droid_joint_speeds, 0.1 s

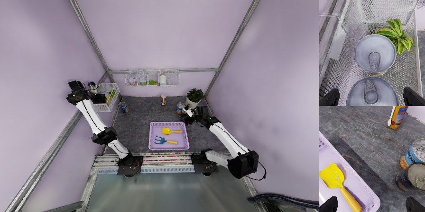R joints 14 65 54 -34 -23 -22, 300 -166 204, 54 53 -65, 70 -71 0, 88. L joints 37 108 142 -84 17 24, 369 519 381, 68 14 -72, 13 -99 -8, 80. Camera -121 59 877, 63 -1 -77, -2 -100 -1

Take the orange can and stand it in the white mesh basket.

[0.00, 0.00, 0.00, 0.00, 0.00, 0.00, 0.00, 0.12, -0.63, -0.79, 0.82, 0.36, -0.24, 0.11]
